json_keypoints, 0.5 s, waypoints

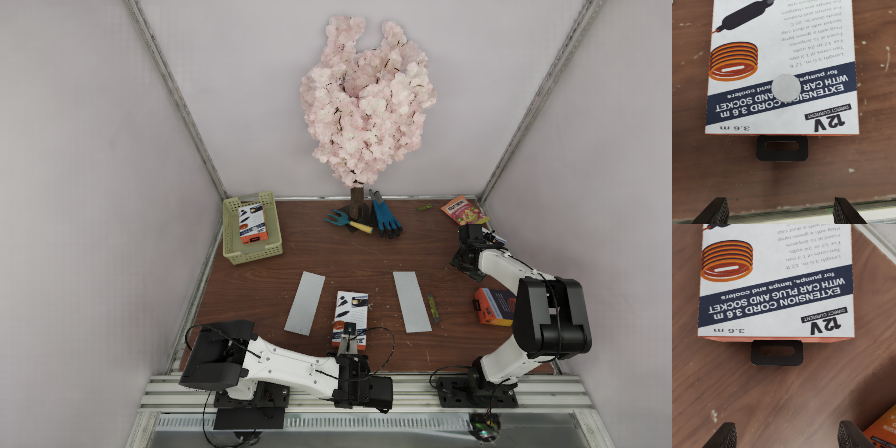R 357 -379 73, 35 -38 -86, -70 -71 3, 59. L 73 44 74, 55 -5 -83, -12 -99 -2, 59. Camera -120 59 887, 64 2 -77, 0 -100 -2
{"right": {"points": [315.5, -332.5, 175.5, 385.1, -350.5, 71.6, 329.4, -406.7, 74.1]}, "left": {"points": [6.5, 50.9, 173.3, 68.0, 5.1, 72.9, 77.5, 83.9, 74.1]}}

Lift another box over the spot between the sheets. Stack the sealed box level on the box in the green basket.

{"right": {"points": [318.7, -332.7, 179.8, 390.9, -351.0, 77.6, 334.3, -407.3, 78.9]}, "left": {"points": [6.1, 50.2, 172.8, 67.1, 4.2, 71.9, 76.7, 84.1, 73.3]}}
